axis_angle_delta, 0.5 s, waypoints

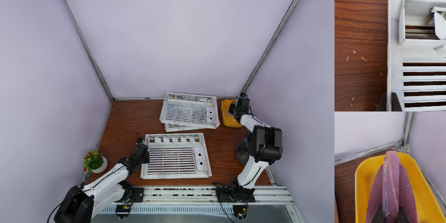R 527 -427 145, 77 -30 -56, -36 -93 0, 18. L 222 220 41, 58 -7 -81, 1 -100 9, 5. Camera -112 53 891, 63 2 -78, 0 -100 -2

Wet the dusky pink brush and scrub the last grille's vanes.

right position: 1.2 -0.2 -5.0; rotation: 0.15 -0.85 0.50 3.1; gripper: 0.0
left rotation: 0.05 0.51 0.86 0.1; gripper: 0.0
